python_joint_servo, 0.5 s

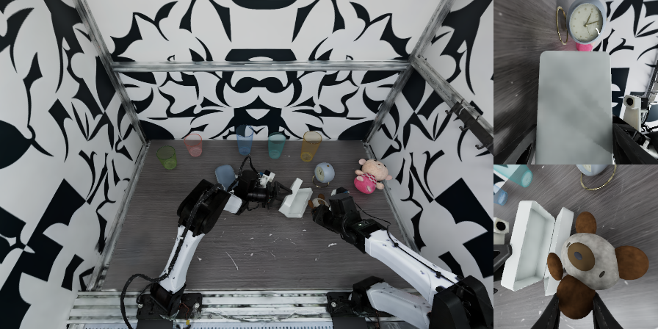R joints 21 62 32 -19 3 44, 281 -207 95, 62 19 -76, -26 -86 -43, 31. L joints -34 134 72 44 54 -72, 374 -101 61, 3 -98 -19, -6 -19 98, 77. Camera -121 69 890, 62 -1 -78, -1 -100 1
right.servo_j([0.373, 1.089, 0.556, -0.337, 0.046, 0.776])
right.gripper.move(0.031)
left.servo_j([-0.590, 2.336, 1.258, 0.776, 0.942, -1.248])
left.gripper.move(0.077)

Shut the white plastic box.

right.servo_j([0.391, 1.084, 0.541, -0.343, 0.079, 0.795])
right.gripper.move(0.026)
left.servo_j([-0.571, 2.337, 1.242, 0.830, 0.993, -1.265])
left.gripper.move(0.067)
